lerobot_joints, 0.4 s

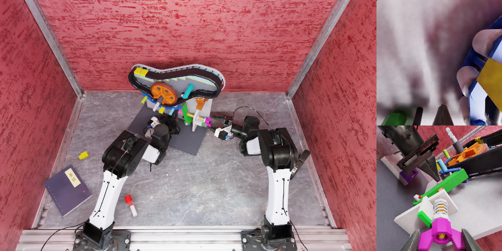R joints 5 133 63 71 -62 -56, 477 -114 109, 38 92 -1, 51 -20 84, 45. L joints -28 135 66 69 -11 -111, 533 52 103, 95 -31 0, 11 33 94, 0. Camera -132 21 962, 57 -3 -82, -1 -100 3
{"right_j1.pos": 5.2, "right_j2.pos": 133.3, "right_j3.pos": 62.8, "right_j4.pos": 70.9, "right_j5.pos": -62.1, "right_j6.pos": -56.2, "right_grip.pos": 49, "left_j1.pos": -28.0, "left_j2.pos": 135.5, "left_j3.pos": 66.2, "left_j4.pos": 69.1, "left_j5.pos": -11.4, "left_j6.pos": -110.8, "left_grip.pos": 0}

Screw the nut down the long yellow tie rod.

{"right_j1.pos": 5.1, "right_j2.pos": 133.8, "right_j3.pos": 63.0, "right_j4.pos": 71.6, "right_j5.pos": -62.5, "right_j6.pos": -34.7, "right_grip.pos": 0, "left_j1.pos": -28.0, "left_j2.pos": 135.5, "left_j3.pos": 66.2, "left_j4.pos": 69.1, "left_j5.pos": -11.4, "left_j6.pos": -110.8, "left_grip.pos": 0}
